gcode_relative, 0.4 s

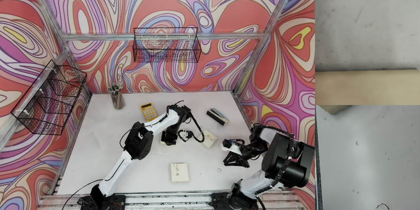R 157 -298 79, -15 68 -72, 91 -19 -37, 16. L 333 -23 28, 2 15 -99, -98 18 1, 90. Camera -116 48 845, 66 0 -75, -2 -100 -1

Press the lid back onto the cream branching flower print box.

T1 G91 G1 X0.0 Y0.0 Z0.0 A0.0 B0.0 C0.0 S16.4
T2 G91 G1 X3.0 Y-4.8 Z41.5 A-3.9 B-3.7 C-0.2 S91.4
